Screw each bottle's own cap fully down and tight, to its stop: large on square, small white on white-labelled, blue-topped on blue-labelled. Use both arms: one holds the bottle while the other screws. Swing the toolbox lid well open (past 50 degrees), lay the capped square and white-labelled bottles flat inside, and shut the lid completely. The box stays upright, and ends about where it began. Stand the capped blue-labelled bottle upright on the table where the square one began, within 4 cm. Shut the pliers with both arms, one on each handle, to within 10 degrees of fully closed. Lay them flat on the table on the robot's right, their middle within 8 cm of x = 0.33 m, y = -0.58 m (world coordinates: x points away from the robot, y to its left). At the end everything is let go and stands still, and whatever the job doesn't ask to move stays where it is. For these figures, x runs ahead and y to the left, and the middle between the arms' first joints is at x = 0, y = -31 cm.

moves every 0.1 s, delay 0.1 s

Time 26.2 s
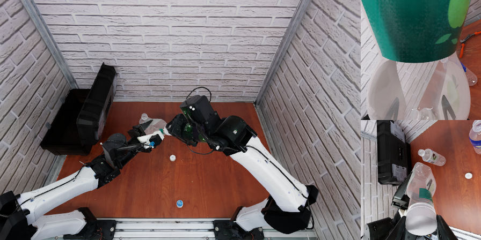C551 R495626346446565554564573476040 L479649363560509579547576456059

R500500500500500500490
R500500500500500500490 L497494503503497500490
R499499501504496497490 L495493504504496500490
L496495503502497500490
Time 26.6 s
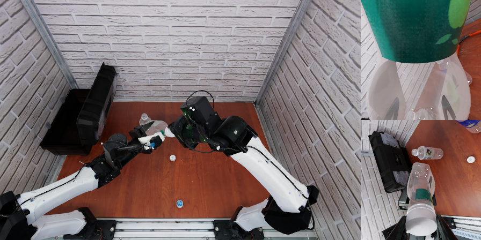C551 R496627345447566553557574465039 L481650362562511577545576453059

R498502500 L496496503502497500490
R499502501 L496497503502497500490
R499502501 L497497503
R499503500 L497499502
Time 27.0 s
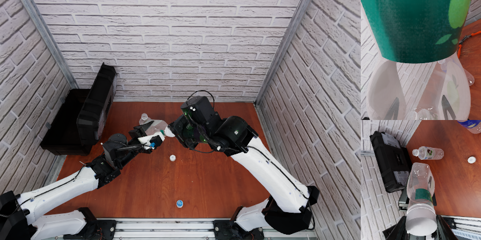C551 R496627345447566554557575466039 L480650363561509578546577455059

R499504499 L498500501
R499504500
R500504500
R500504500
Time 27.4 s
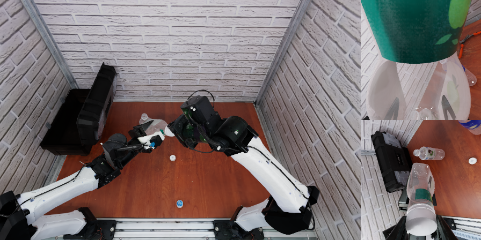C551 R496627345447565554557575466039 L480649363561509579546577456059

R500504499497502500518
R500504499495504502518
R505498495495503502514 L499502501
R511486490498503503500 L497508502497499502490
